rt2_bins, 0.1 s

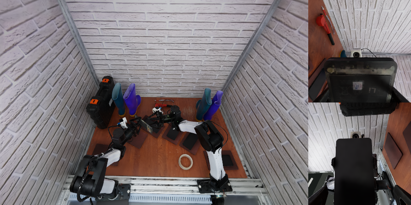R 370 71 195, -16 99 -1, -4 -2 -100, 93. L 368 140 206, 76 -65 -2, 3 1 100, 73. Camera -78 74 936, 64 -4 -77, -6 -100 1

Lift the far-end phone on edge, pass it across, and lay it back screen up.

0 128 128 128 128 128 128 0 128 128 128 128 128 128 91
